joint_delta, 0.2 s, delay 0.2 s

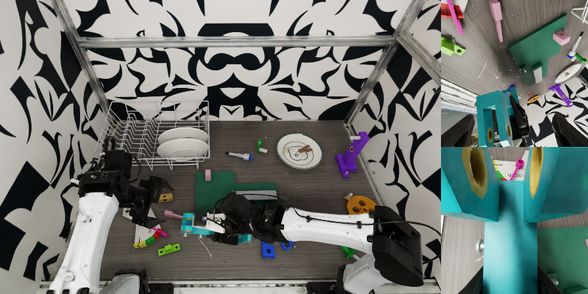R joints 66 91 59 -15 -4 -23, 168 89 124, 21 64 -74, 97 -8 21, 46. L joints 5 64 63 -74 32 -68, 208 225 205, 22 -54 -82, 88 -26 41, 85. Camera -125 73 887, 63 -2 -78, -1 -100 1

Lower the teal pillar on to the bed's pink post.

R499500508542495500486 L527471474403631443499
